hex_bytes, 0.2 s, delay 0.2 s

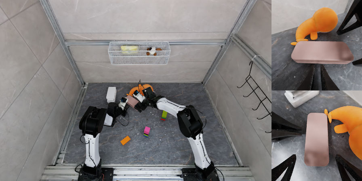R 23 839 574, -49 77 41, 63 -1 78, 93. L -71 868 576, 59 37 72, 77 0 -63, 12. Camera 901, 0 76 65, 100 1 0

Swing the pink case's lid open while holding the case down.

7FF7FE804800800800000800800800800800800E01
